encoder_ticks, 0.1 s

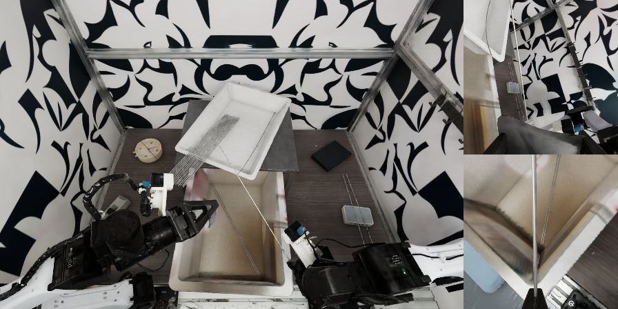R joints 100 56 72 -83 26 58, 44 -110 269, 37 43 -82, 61 -78 -13, 2. L joints -72 38 63 -33 -16 -66, 126 94 408, 57 -80 -17, -26 -38 89, 61. Camera -106 48 903, 61 -1 -79, 0 -100 1
3184,2688,2873,1107,2345,2709,2,1233,2480,2764,1667,1862,1297,61

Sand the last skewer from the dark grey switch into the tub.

3232,2685,2893,1094,2390,2752,0,1233,2480,2764,1667,1862,1297,57
